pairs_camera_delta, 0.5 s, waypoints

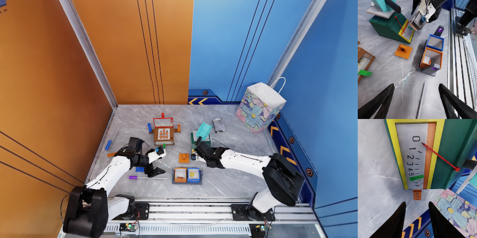R 198 211 877, 22 7 97, -2 -100 8, 43. L -95 244 800, 75 32 58, 26 65 -71, 85. Camera 879, 0 -64 -76

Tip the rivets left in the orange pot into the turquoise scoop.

R: position x=+10 y=+1 z=-2 rotation rx=+0.1 ry=+1.9 rz=-0.2 grip=+1 | L: position x=+24 y=+49 z=+9 rotation rx=+9.8 ry=+25.1 rz=-0.9 grip=+1
